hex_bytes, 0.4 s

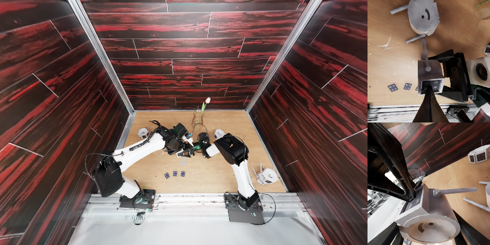R -30 712 319, -96 5 -29, -22 55 81, 72. L -40 660 312, 18 96 20, 91 -24 35, 0. Camera 795, 0 78 63, 100 1 0

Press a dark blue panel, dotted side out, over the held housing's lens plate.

7ED80A8027F580483AABD80D80A7FD7F87C9800FFF
